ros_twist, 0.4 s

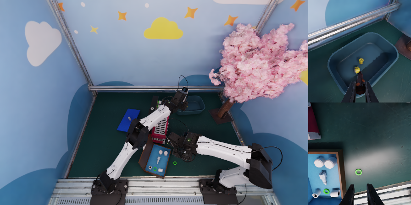R 149 -99 98, 16 0 -99, -34 -94 -5, 21. L 503 -157 164, 67 -48 -57, -55 -83 6, 16. Camera -131 65 903, 65 -1 -76, -1 -100 1

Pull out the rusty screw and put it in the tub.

right_twist: {linear: {x: 0.000, y: -0.001, z: 0.001}, angular: {x: -0.01, y: 0.00, z: -0.01}}
right_gripper: {position: 0.020}
left_twist: {linear: {x: 0.006, y: -0.005, z: -0.027}, angular: {x: 0.00, y: -0.03, z: -0.01}}
left_gripper: {position: 0.009}
